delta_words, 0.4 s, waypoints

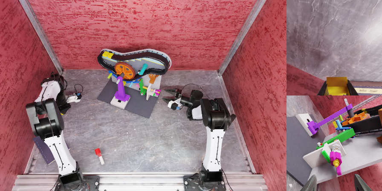R 156 854 598, -93 1 37, 16 -89 42, 55. L -440 898 503, -19 98 -7, 64 7 -76, 25. Camera 962, 2 82 57, 100 -3 0

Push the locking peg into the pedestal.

R right 0 tipaway 0 close 1 L right 35 up 9 away 49 tipaway 20 ccw 9 tipright 5 close 25
